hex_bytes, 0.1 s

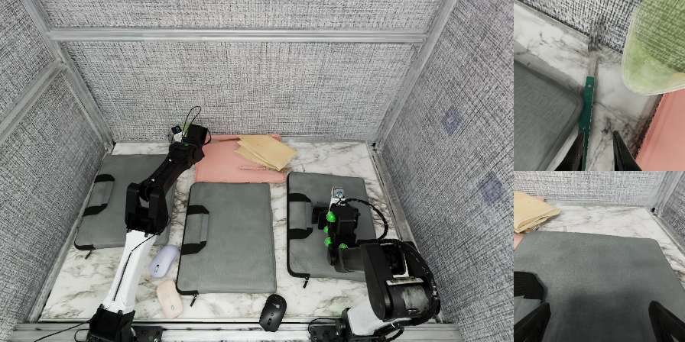R 257 808 500, 12 40 91, 99 -7 -11, 92. L -287 843 762, -41 68 61, 82 -2 57, 25. Camera 887, 0 78 63, 100 0 0

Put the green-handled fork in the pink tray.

8008008008008008000008008007F9800800800B84
